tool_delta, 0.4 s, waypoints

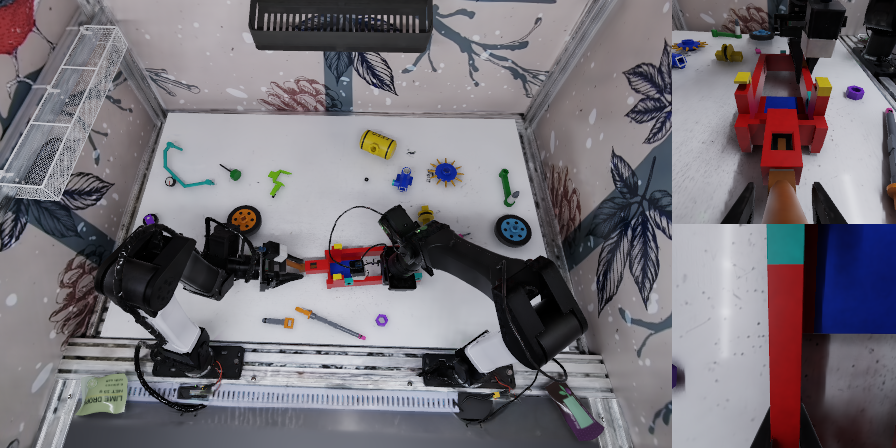R 113 881 295, -26 97 -2, -7 0 100, 12. L -101 860 318, 97 25 5, 6 -3 -100, 36. Camera 908, -1 89 45, 100 1 0

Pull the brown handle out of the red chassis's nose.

R500500500500500500488 L502497501502500503498
